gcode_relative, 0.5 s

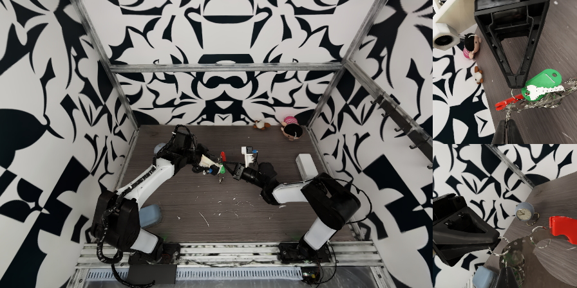R 321 13 195, 50 87 -1, 56 -33 -76, 1. L 341 64 216, 35 -76 -55, -52 33 -78, 1. Camera -116 62 885, 62 -1 -78, -1 -100 1

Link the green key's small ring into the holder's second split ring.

T1 G91 G1 X-3.8 Y-0.6 Z5.2 A0.0 B0.0 C0.0 S0.0
T2 G91 G1 X-0.9 Y-0.9 Z0.7 A-0.3 B-0.2 C-0.5 S0.0
